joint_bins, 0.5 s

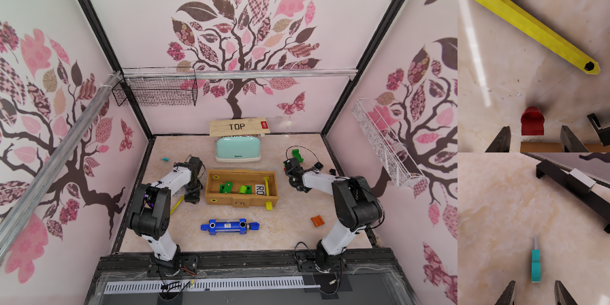R joints 14 99 52 -25 45 65, 352 -343 58, 38 -64 -67, -86 -51 0, 35. L joints -13 98 62 -54 0 -104, 283 237 43, 0 0 -100, 100 1 0, 45. Camera -128 71 888, 64 -1 -77, -2 -100 -1

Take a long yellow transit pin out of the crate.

153 101 160 68 136 134 98 128 124 144 107 128 128 127
